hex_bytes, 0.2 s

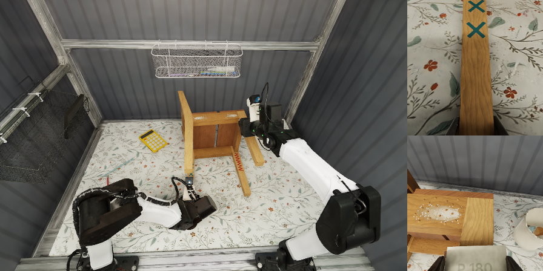R 184 527 574, -21 49 85, 97 1 23, 54. L -43 784 373, -3 64 77, 100 0 4, 28. Camera 805, 1 73 68, 100 -2 0

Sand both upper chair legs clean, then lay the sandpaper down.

7667EF71D80A7FA7FD772800800800800800800CC6
